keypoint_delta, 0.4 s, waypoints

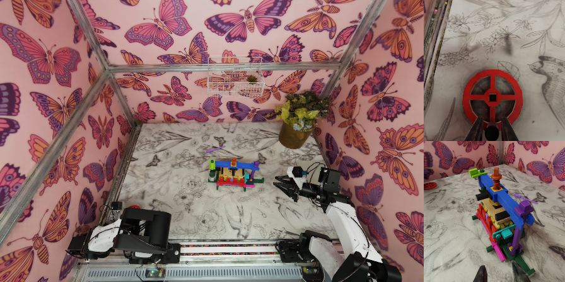R 262 702 351, -84 28 47, 49 0 87, 23. L -382 829 239, -3 70 71, 100 1 3, 21. Camera 885, -1 78 63, 100 2 0

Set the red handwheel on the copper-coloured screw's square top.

R500500500498500495501500503 L500499501559502500441502496
